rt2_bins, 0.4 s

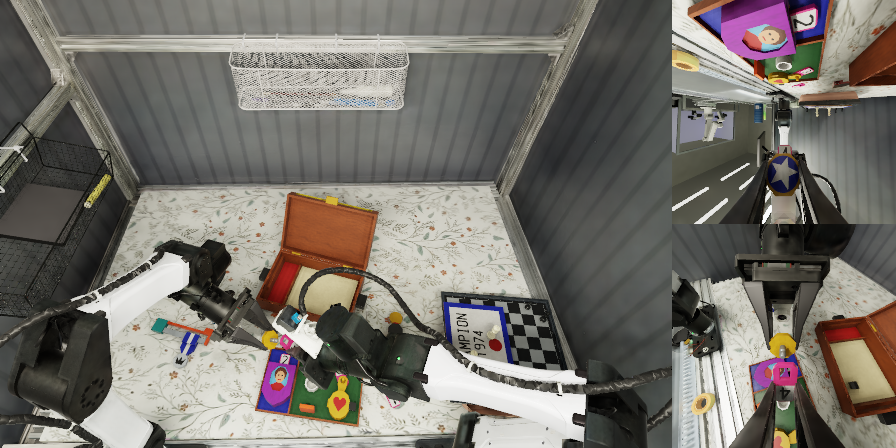R 159 24 182, 36 72 -59, 89 -45 0, 21. L 185 84 165, -40 -80 -46, 90 -44 -2, 33. Camera -122 -49 882, 63 -1 -77, -2 -100 0

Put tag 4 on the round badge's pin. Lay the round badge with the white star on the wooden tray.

0 128 128 128 128 128 128 255 128 128 128 128 129 128 255
